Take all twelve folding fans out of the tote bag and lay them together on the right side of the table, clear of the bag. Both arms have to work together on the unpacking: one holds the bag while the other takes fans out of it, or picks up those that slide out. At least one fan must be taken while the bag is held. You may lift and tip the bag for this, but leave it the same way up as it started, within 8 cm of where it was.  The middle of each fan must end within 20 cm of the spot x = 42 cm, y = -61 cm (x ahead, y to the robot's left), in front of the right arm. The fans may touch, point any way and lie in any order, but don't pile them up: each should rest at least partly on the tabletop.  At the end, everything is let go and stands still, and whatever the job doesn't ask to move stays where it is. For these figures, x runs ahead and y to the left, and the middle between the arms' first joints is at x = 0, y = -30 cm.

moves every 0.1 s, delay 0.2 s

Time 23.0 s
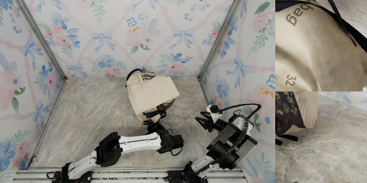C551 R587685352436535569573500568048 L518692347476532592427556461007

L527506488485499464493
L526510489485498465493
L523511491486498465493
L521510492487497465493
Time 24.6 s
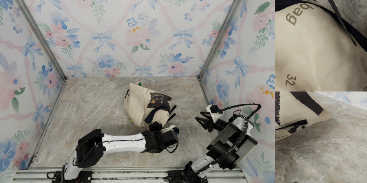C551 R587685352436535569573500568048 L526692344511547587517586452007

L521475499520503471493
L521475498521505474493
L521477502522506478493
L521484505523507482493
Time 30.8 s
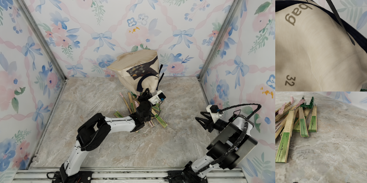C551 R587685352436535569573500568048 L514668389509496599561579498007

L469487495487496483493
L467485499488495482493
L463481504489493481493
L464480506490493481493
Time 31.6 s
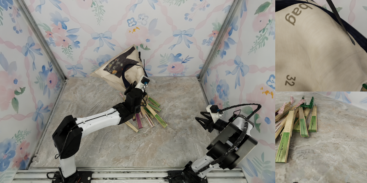C551 R587685352436535569573500568048 L495652389500511599587548495007

L460476498491493476493
L459480496491494476493
L459484494491493475493
L459486494491493474493
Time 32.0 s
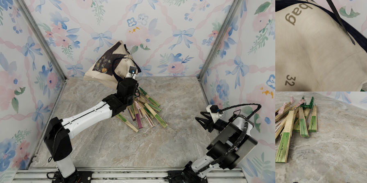C551 R587685352436535569573500568048 L484642391496518598597526500007

L460486495492493473493
L460486495493492473493
L461487496493492473493
L463487495494491473493
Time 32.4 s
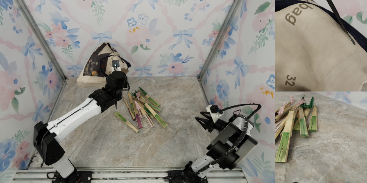C551 R587685352436535569573500568048 L470637391494525597600500507007

L464489495494491473493
L464492494494490473493
L464492492494490473493
L464492491495490473493
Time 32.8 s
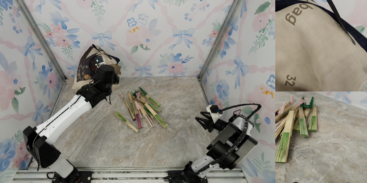C551 R587685352436535569573500568048 L458633392492531595595475517007

L465492490495491472493
L466493489495491472493
L468496490496490472493
L470499490496490472493
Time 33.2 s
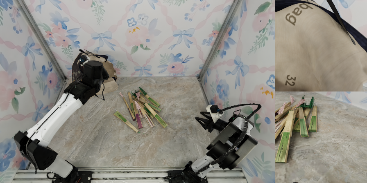C551 R587685352436535569573500568048 L446632391490537592583452528007

R489502501495500496500 L472505491496490472493
R478504502491500492500 L473510492497490472493
R467505503487499486500 L475517492497490472493
R465506505484499482500 L476523493497490472493
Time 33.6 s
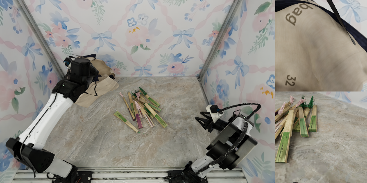C551 R585685352436537568573501568048 L436631390491541591564433537007

R469509507482502481500 L478526496499490472493
R472514507480504481500 L480525498501489472493
R473515507480505481500 L481523499504489471493
R474514507480506480500 L482519500506489471493
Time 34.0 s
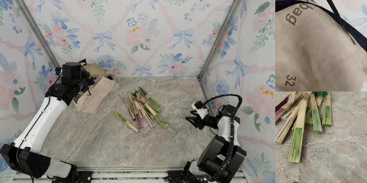C551 R570685352439555557568499573048 L426639388491547588540421546007

R476512507481507479506 L482516501508489470493
R478506510484507478506 L483514502509489470493
R478502512485507477505 L485517502510490470493
R478504511485507478500 L486520502511490471493
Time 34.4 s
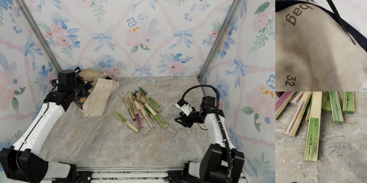C551 R556690352448576540565505576052 L418650387492548587513414549007

R480507510485507479500 L488523502511491472493
R485508507487507481500 L490520504511492474493
R493504506491507485500 L494510505511494478493
R501501505496507489500 L496504505511495481493
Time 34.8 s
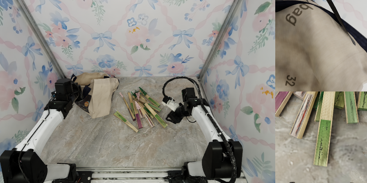C551 R545691354464590526565504576055 L412661386493546589486412545007

R506499505499506493500 L498501505511496484493
R506498506501504495500 L498503504510497486493
R504497507502502497500 L498503503508497488493
R502496509503501497500 L498501503507497490493
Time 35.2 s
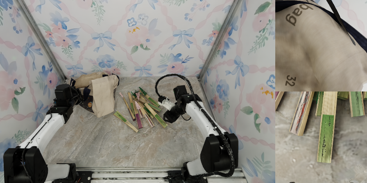C551 R543693353473594519568505573055 L410668387494541591470413538007

R502496509504501498500 L499500503506498491493
R501496508503501498500 L498502503506498491493
R500498506 L498505503505498491493
R499498505 L498507503504498491493
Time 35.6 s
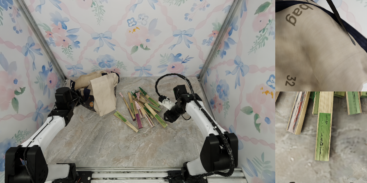C551 R544692354475595520569503572055 L409670387495537593462413533007

R499499503 L499505503503498492493
R499499502 L500504503502499494493
L500503503501499495493
L500504503501500496493
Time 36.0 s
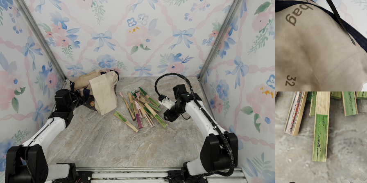C551 R544692355476595521570501572055 L408671387495534594457414529007

L500505502500500497493
L500506502500500497493
L501506502
L501504501
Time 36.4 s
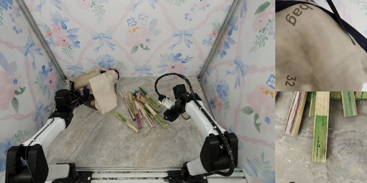C551 R544692355476595522569501572055 L408670388495533594455415527007

hold
hold
hold
hold
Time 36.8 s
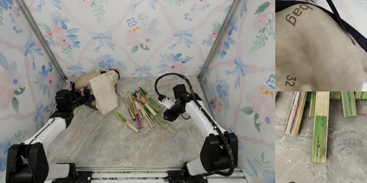C551 R544692355476595522569501572055 L409672388496533594454416528007

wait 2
R495514503500501501500
R489528507500503501500
R487538508500504500500
R488546507499504500500
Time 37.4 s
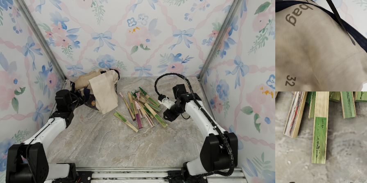C551 R543693356476594523570501572055 L409672388496533594454416527007

R491543509501505500500
R493538510502505500500
R495529509502504500500
R498524507503503499500
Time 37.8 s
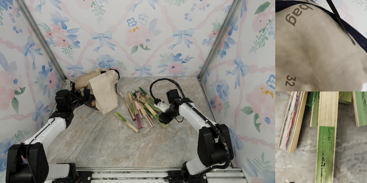C551 R539706358476595521571503570055 L409672388496533594454416527007

R500521504502502499500
R502522500
R502520499
R503518498
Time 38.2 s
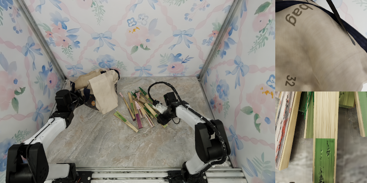C551 R537712360476594523573502569055 L409672388496533594454416527007

R503516497
R503516496
R503517495
R503517495
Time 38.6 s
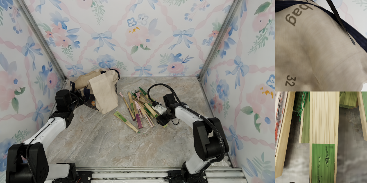C551 R537716361476594524573501568055 L409672388496533594454416527007

R503514495
R503510495
R503508495
R503508494
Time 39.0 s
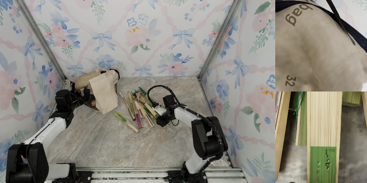C551 R537718361476594524573501568055 L409672388496533594454416527007

R503508493
R503508493
R503507494
R502504497
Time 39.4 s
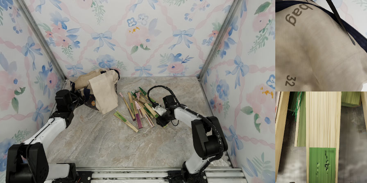C551 R537719361476594524573501568055 L409672388496533594454416527007

R501502498
hold
hold
hold
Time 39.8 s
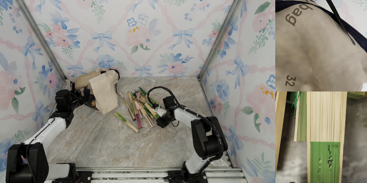C551 R537720360477595523573501568055 L409672388496533594454416527007

hold
R500500500500500500460
R500499500500500500460
R500499500500500500464
R500499500500500500472
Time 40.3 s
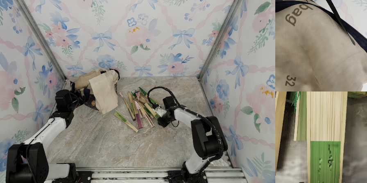C551 R538720359477595523573501568032 L409672388496533594454416527007

R500499500500500501472
R500499500500500501472
R500484500 L497503499500498500493
R500469501 L494507498500497500493
R500457501 L493510498500496500493
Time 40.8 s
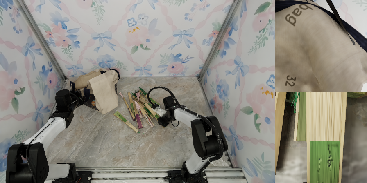C551 R538720359477595523573501568029 L409672388496533594454416528007

R508453510502503501490 L489510498501495500493
R517457513501506500490 L486509500502493500493
R529474516498510500490 L487507501503493500493
R537486518497513499490 L489505503503495500493
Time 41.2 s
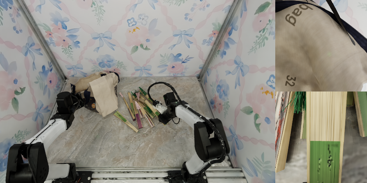C551 R538711361478595523574501567029 L408676386495536593453417529007

R539496519496514499490 L492504504503496500493
R538502521495514499490 L493503504502497500493
R538501523496514499490 L494504503502497500493
R539498525497515499490 L494505503
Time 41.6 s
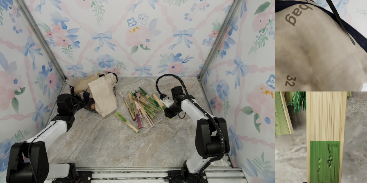C551 R549707367481595524582502557029 L406679386492535593452416527007

R539497525498515499490 L494505503
R540498525497515498490 L495504503
R539499524497515498490 L495504502
R540500524497515498490 L495503502
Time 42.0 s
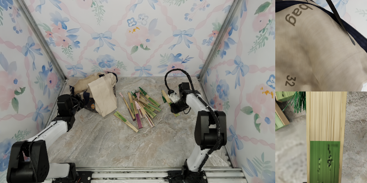C551 R561709375486596524590503543029 L406679386492533594452416526007

R540500523496515499490 L495503502
R541499522496515499490 L495503502
R541500522496516498490 L495503502
R541501520496517498490 L496502501
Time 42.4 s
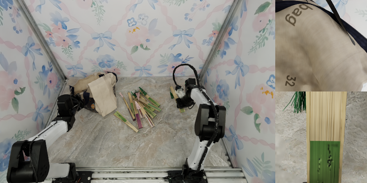C551 R573710384491597523596502529029 L406679386491533594452416525007

R539502520495517498490 L497502500
R537506518495516499490 L499502500
R533509514495515499490 L500502500
R524508506496511499490
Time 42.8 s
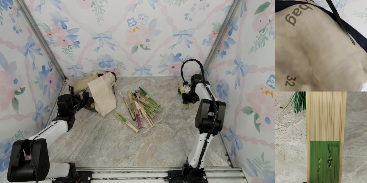C551 R585711393496598522599501513029 L405680387490533594452416524007

R516511502496507500490
R512512501498504500490
R511513503
R511513503
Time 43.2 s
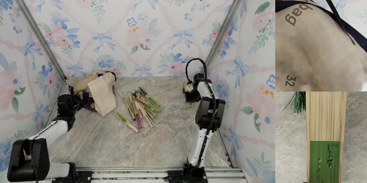C551 R591715396498598519600501503029 L405680387489532594452416524007

R510511504
R508511503
R507512501
R506513500
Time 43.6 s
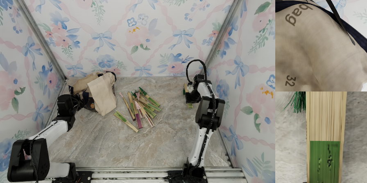C551 R592717397498598518600501502029 L405680387489532594452416524007

R506515499
R506513500
R506510500
R506507500
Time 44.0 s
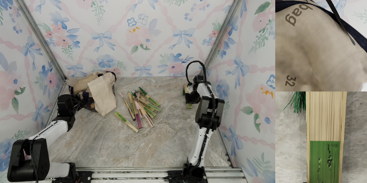C551 R592720397498598518600501502029 L405680387489532594452416524007

R506505499
R506505498
R505505498
R505505498
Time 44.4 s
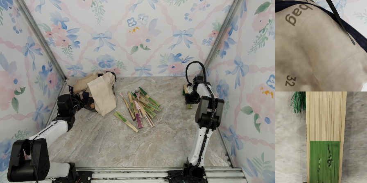C551 R592721398498598519600501501029 L405680387489532594452416524007

R503504499
R501502499
hold
hold
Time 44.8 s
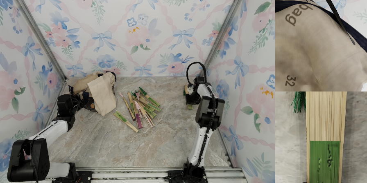C551 R594722397498598518600502500029 L405680387489533594452416524007

R500500500500499500514
R500500500500499500512
R500488500500499500511
R500476500
R491459498
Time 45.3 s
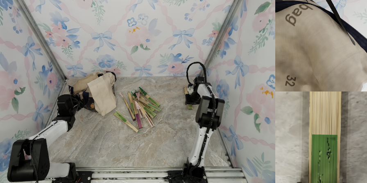C551 R594722397498598518600501500040 L405680387489533594452416524007

R483444497
R475450493502491500500
R469455492504483501500
R461463491506478501500
